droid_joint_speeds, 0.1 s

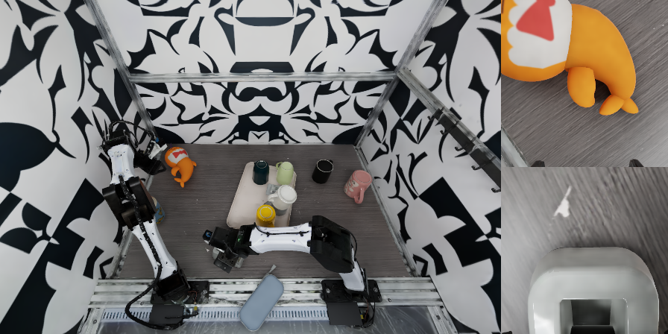R joints 76 120 86 -35 4 8, 129 149 30, 14 32 -94, 91 -41 0, 89. L joints 28 128 122 -69 27 61, 470 458 148, 40 -30 -86, -60 -80 0, 54. Camera -126 63 885, 63 -1 -78, -1 -100 1

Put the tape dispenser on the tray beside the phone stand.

[-0.01, 0.00, 0.00, -0.01, 0.01, -0.01, 0.50, 0.00, 0.00, 0.00, 0.00, 0.00, 0.00, 0.43]
